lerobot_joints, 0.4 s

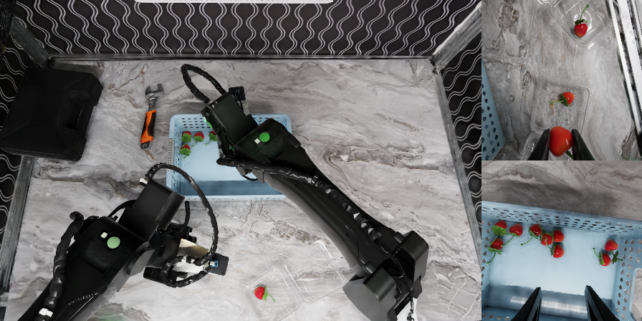R joints 40 133 126 -60 14 29, 439 16 125, 43 7 -90, 14 -99 0, 44. L joints -31 82 61 -62 23 72, 195 115 128, -9 -39 -92, -97 23 0, 21. Camera 179 29 772, 32 -2 -95, -1 -100 2
{"right_j1.pos": 40.1, "right_j2.pos": 133.1, "right_j3.pos": 125.8, "right_j4.pos": -60.0, "right_j5.pos": 13.6, "right_j6.pos": 29.4, "right_grip.pos": 47, "left_j1.pos": -30.7, "left_j2.pos": 81.7, "left_j3.pos": 61.0, "left_j4.pos": -61.6, "left_j5.pos": 22.8, "left_j6.pos": 71.7, "left_grip.pos": 22}

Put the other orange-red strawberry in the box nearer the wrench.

{"right_j1.pos": 40.6, "right_j2.pos": 137.3, "right_j3.pos": 131.9, "right_j4.pos": -62.1, "right_j5.pos": 13.8, "right_j6.pos": 28.8, "right_grip.pos": 47, "left_j1.pos": -30.7, "left_j2.pos": 81.5, "left_j3.pos": 61.0, "left_j4.pos": -61.5, "left_j5.pos": 22.8, "left_j6.pos": 71.7, "left_grip.pos": 17}
